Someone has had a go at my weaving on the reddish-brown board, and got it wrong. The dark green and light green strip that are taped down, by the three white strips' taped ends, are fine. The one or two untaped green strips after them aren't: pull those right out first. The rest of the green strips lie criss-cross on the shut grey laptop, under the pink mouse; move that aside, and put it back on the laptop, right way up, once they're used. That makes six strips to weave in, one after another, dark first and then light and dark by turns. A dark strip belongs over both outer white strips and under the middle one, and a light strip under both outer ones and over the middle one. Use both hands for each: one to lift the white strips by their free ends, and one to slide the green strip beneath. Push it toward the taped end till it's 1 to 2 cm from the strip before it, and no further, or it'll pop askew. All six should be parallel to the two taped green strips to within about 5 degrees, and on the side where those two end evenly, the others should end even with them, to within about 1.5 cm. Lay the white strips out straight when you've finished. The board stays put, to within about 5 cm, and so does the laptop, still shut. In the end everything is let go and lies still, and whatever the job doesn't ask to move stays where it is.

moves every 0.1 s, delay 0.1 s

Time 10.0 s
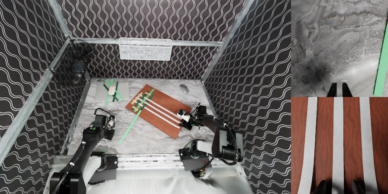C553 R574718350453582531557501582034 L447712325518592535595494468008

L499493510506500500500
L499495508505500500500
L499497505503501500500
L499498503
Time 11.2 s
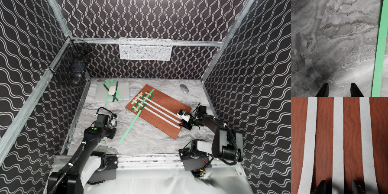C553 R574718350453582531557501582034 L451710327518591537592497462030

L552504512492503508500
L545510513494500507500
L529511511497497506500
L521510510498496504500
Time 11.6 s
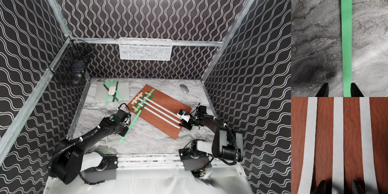C553 R574718350453582531557501582034 L469713329516596523587498450030

L511504508500496503500
L505500506501496502500
L501498504501497501500
L500498503501497501500
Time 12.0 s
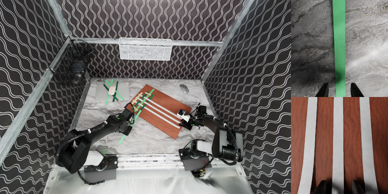C553 R574718350453582531557501582034 L473715331513597521587499452030

L499499502
hold
hold
hold
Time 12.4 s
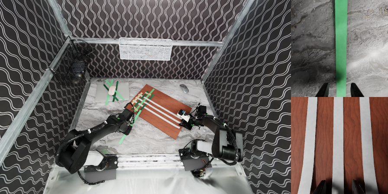C553 R574718350453582531557501582034 L472715332513597522588499453030

hold
hold
hold
hold
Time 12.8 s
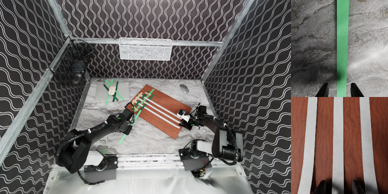C553 R574718350453582531557501582034 L473715332512597523589500454030

hold
L501507499
L503513499
L503516500499500501500
L502517500
L500515499
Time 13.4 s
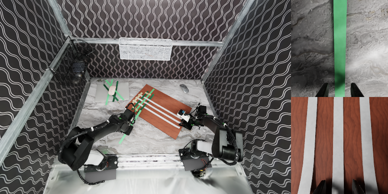C553 R574718350453582531557501582034 L474717332511597522589500453030

L498514498
L498513498
L498513498
L498510498
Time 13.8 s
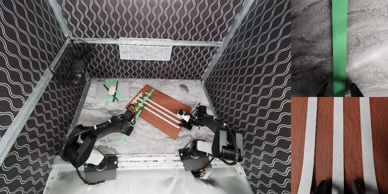C553 R574718350453582531557501582034 L474720332511597522589500454030

L498507498
L498505498
L498505498
L498505498
L498505498
L498505498
L498505498
L498503498500500500478
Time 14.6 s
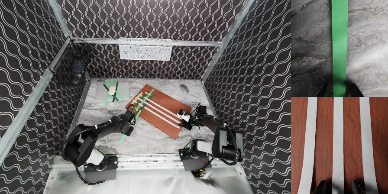C553 R574718350453582531557501582034 L474721332511597522589500454030

L498501498500500500478
L498501498500500500489
L498501498500500500495
L498501498500500500495
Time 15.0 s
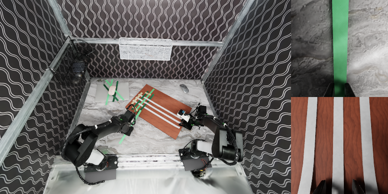C553 R574718350453582531557501582034 L474721333511597522589500454014

L498501498500500500495
L498501498500500500504
L498501498
L498501498
L498501498
L498501498
L499501498
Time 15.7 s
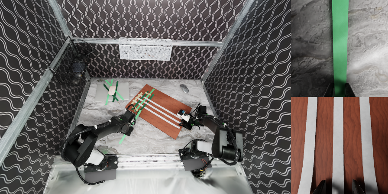C553 R574718350453582531557501582034 L474721332511597522589500454014

L499501498
L499501498
L499501498
L499501498
L499501498
L499501499
L499501498
L499501498
L499501499
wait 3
L500492499503500499500
L500483500506500497500
L499472502510500495500
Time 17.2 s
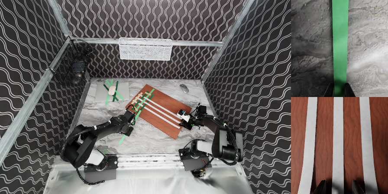C553 R574718350453582531557501582034 L473721331511597522589500454014

L500464508515500492500
L491470513512498494500
L480479516508497496500
L465490522503495499500
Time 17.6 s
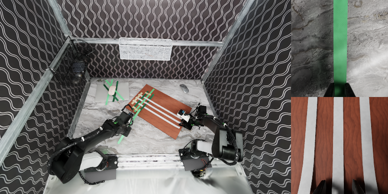C553 R574718350453582531557501582034 L471712332516593533589500455014

L456494525502495499500
L454495526502497499500
L455494526502499498500
L463496524502501498500
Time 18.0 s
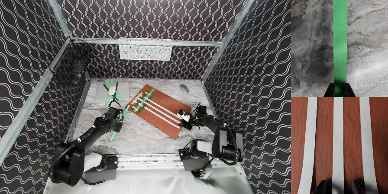C553 R574718350453582531557501582034 L454712338510593534594502467014

L470497525503502498500
L484501523501504499500
L492506523498504500500
L499507521498504501500
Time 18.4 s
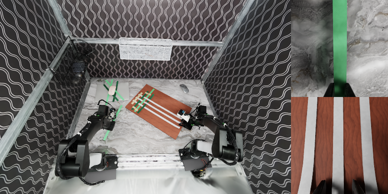C553 R574718350453582531557501582034 L442716339508596528595501470014

L501507520499503501500
L501503518502502500500
L501501519503502501500
L501496520505501500500
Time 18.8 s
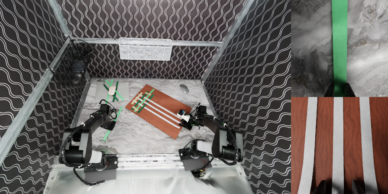C553 R574718350453582531557501582034 L442721339508598519595499468014

L501494520506501500500
L501493519506501500500
L502493518506501500500
L501493518506501500500
L501493518506501500500
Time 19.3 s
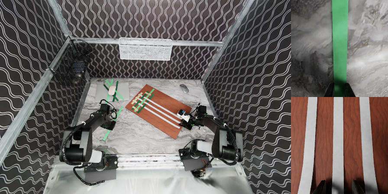C553 R574718350453582531557501582034 L442721340507598519595499468014

L501494516505501500500
L501496511503501500500
L500498505
hold
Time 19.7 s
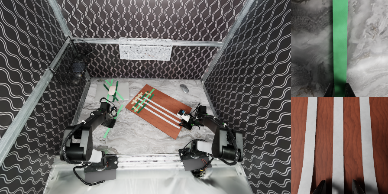C553 R574718350453582531557501582034 L442720344507597523595501468014

hold
hold
L501500499500500500514
L501500499500500500510
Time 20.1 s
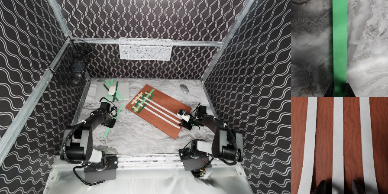C553 R574718350453582531557501582034 L442720344507597524594501467016

L500500499500499500506
hold
hold
hold
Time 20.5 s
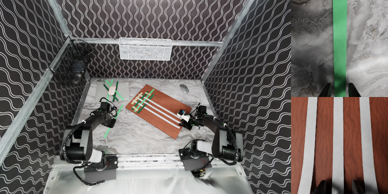C553 R574718350453582531557501582034 L442720344507597524594501467024

hold
L500492499
L500483499
L505475502
L509469505500501499500
L521475510499502499500
L529483512498503500500
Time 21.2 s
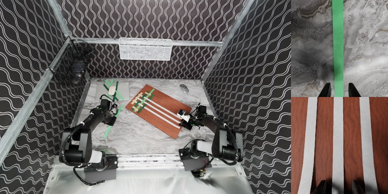C553 R574718350453582531557501582034 L444712347508596526594502466024

L544490519497505500500
L553494526496505500500
L559496532496505500500
L560496535498504500500
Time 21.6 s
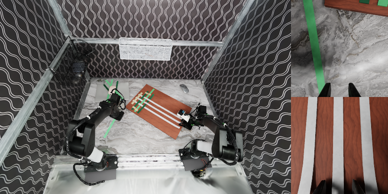C553 R574718350453582531557501582034 L459708356511596524590501457024

L560500535498504501500
L559505534497504501500
L554510532497504502500
L549513529497504502500
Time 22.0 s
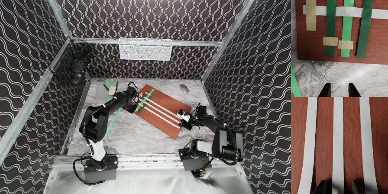C553 R574718350453582531557501582034 L481707370514596524586500449024

L539514523497503502500
L532514519497503502500
L521513512497502502500
L514512508497501502500
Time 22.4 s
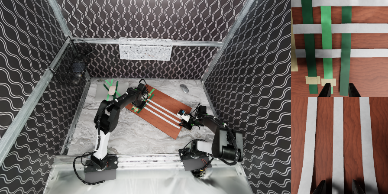C553 R574718350453582531557501582034 L496709379515596523583500444024

L505510502497500502500
L500508500497499502500
L497506498497499502500
L498506499497499502500
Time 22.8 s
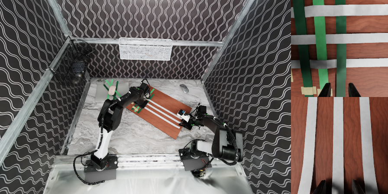C553 R574718350453582531557501582034 L499711381515596522582500443024

L498507499498499502500
L498507499
L497507498
L498505498
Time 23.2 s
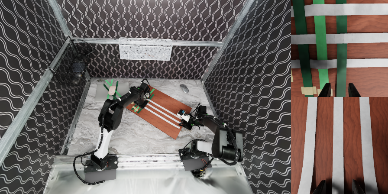C553 R574718350453582531557501582034 L499711381514597521582501443024

L499503499
hold
hold
hold
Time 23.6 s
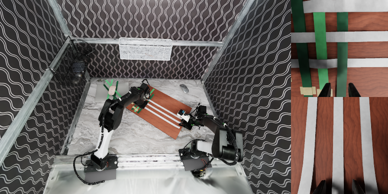C553 R574718350453582531557501582034 L498712381513597520582501443024

hold
L500506498500500500506
L500512497499501499506
L500516496
L501518497
L502516499
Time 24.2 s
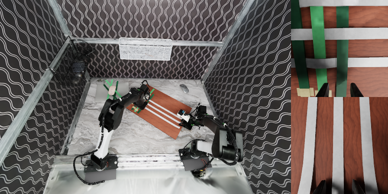C553 R574718350453582531557501582034 L498715380513597519582501443029

L502513501
L503511501
L503510501
L502507501
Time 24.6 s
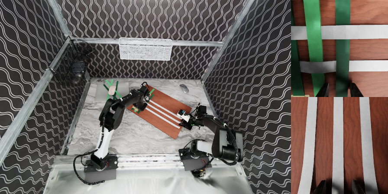C553 R574718350453582531557501582034 L498718380513597519582501443029

L502505500
L502504500
L502503500
L502503500
L502503500
L502503500
L502503500
L502503500501501499479
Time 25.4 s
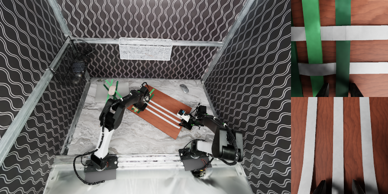C553 R574718350453582531557501582034 L498719380513597520582501443029

L502502500501501499479
L501502499500501500489
L500502498499501500494
L499502498499501500494
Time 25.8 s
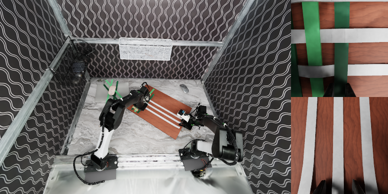C553 R574718350453582531557501582034 L498719380514597521582500443015

L499502498499501500494
L500502498
L500502498
L500502498
L500502498
R500500500500500500476 L499497497
R500500500500500500476 L498492497
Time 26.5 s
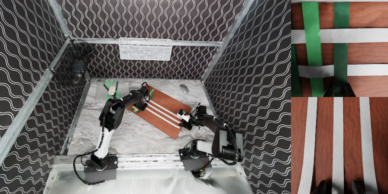C553 R574718350453582531557501582029 L498719380514597521582500443015

R500500500500500500486 L495490492
L491488487
L483487475
L474487464
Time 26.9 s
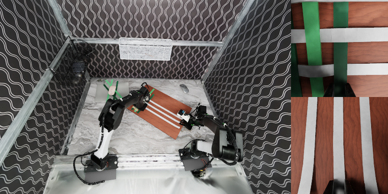C553 R574718350453582531557501582014 L498719379515596522582500443015

R500500500500500500506 L469486457
L468486458
L468485462
L469484465
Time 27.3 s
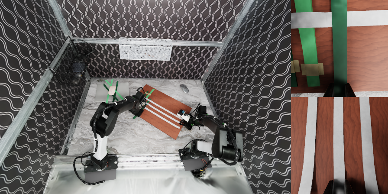C553 R574718350452582531557502582014 L489719365513597518581500442015

L470482468503500499490
L472482469503500498490
L473482470504500498504
L473483471504500498500
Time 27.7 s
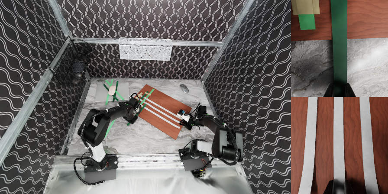C553 R574718349452582531557502582014 L479719351512598516582500442015

L476483474504500498490
L478483476504500498490
L486477485504500497504
L491473491504500497500
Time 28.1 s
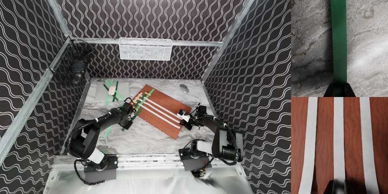C553 R574718349452582531557502582014 L472716340513598518582500442015

L505474491504500497490
L514479485504499497490
L531485473505499496504
L541488465506497495500
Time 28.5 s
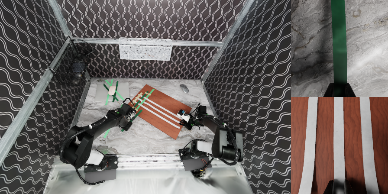C553 R574718349452582531557502582014 L474711337516596522580500440015

L549490462507494495490
L552488465509491493490
L554488469511489492504
L552489471511487492500
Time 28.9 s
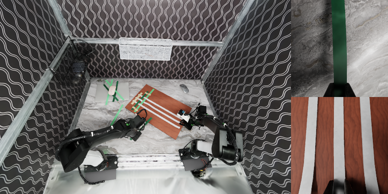C553 R574718349452582531557502582014 L492711321521595524576500435015

R499490501 L545490478510486493490
R498480500500499499500 L541488485509486492490
R496466501 L535482495509487491504
R496457503 L528481500508489491500
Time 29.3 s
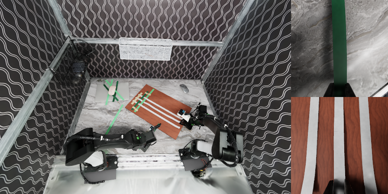C553 R574715350452582531556501583014 L506713309522593529578502437015

R496462502 L518483505507491494490
R497472499497501500500 L511484508506493495490
R499487495496502500500 L507485510505494496504
R500495494496502499500 L506485509504495496500
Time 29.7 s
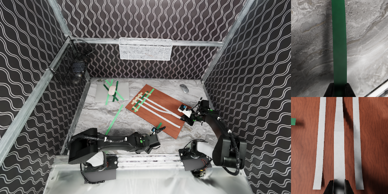C553 R572703352452581533555499583014 L510712308523591534581501441015

R500499495497501499500 L506485508504496497490
R500499496 L506486508504497497490
R499499496 L505487507503497497504
R499498496 L500493504
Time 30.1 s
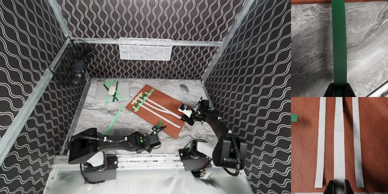C553 R572703352453582533556499583014 L512710310525590536582500443015

R499499497 L498496502501499500490
R499499497 L498497500
R499500497 L499497500500500500504
R499500498 L500497500
